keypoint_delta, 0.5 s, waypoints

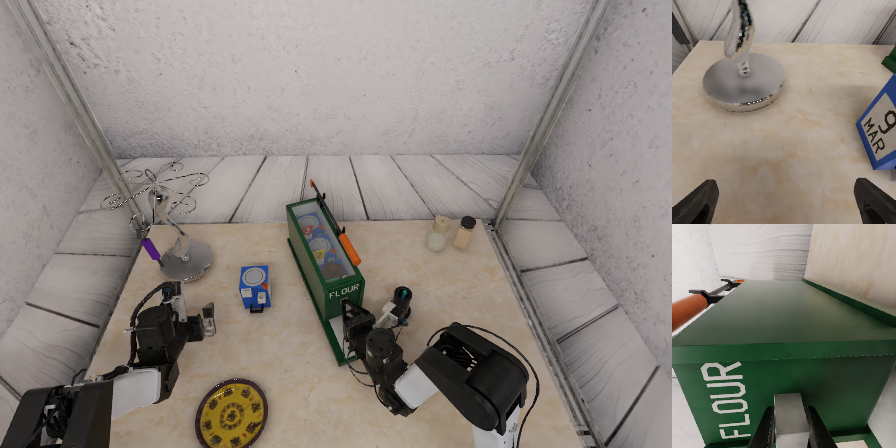R 41 767 461, -39 12 91, 5 99 -11, 22. L -339 778 458, -6 44 90, 100 -2 8, 94. Camera 863, 1 72 69, 100 -2 0

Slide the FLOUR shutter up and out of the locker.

R499451501502460495497470506
